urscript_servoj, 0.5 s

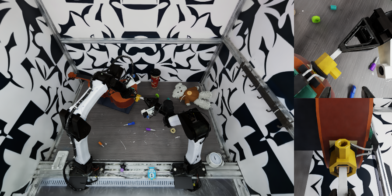R joints 23 109 44 65 -31 -91, 409 -37 175, 59 81 0, -2 1 100, 10. L joints -24 111 118 -66 29 31, 385 39 261, 19 -61 -77, -90 -42 10, 33. Camera -137 -39 897, 61 -1 -79, 0 -100 1
servoj([0.4041, 1.9061, 0.7669, 1.1359, -0.5438, -1.5948]) # right
rq_move(227) # right
servoj([-0.4231, 1.9384, 2.0516, -1.1520, 0.5064, 0.5420]) # left
rq_move(160) # left

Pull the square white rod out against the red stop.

servoj([0.3679, 1.8627, 0.7137, 1.1352, -0.5565, -1.5979]) # right
rq_move(255) # right
